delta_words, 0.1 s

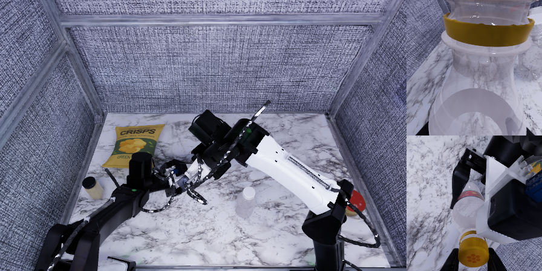R -11 617 398, -37 89 28, -65 -46 60, 29. L -50 720 427, 85 34 40, 28 36 -89, 64. Camera 878, 0 77 64, 100 1 0

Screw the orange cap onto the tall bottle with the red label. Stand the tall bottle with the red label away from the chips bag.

R left 1 down 4 tipnear 13 cw 30 tipleft 9 close 4 L right 2 up 6 near 3 tipaway 1 cw 1 tipright 1 close 3
